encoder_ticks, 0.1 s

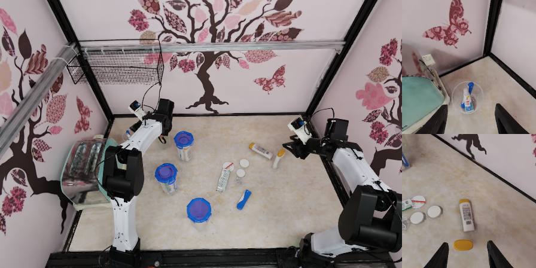R joints -16 85 63 -29 -39 -45, 393 -307 198, 65 47 -60, 65 -75 11, 47. L joints -13 121 102 -40 -61 -54, 508 336 200, 45 79 -41, 87 -50 -2, 59. Camera -124 55 875, 64 0 -77, -2 -100 -1
1866,3019,2767,1723,1599,1531,47,1902,3424,3206,1595,1359,1437,59

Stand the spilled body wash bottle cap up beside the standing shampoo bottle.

1976,3191,2998,1438,1840,1532,53,1902,3424,3206,1595,1359,1437,60
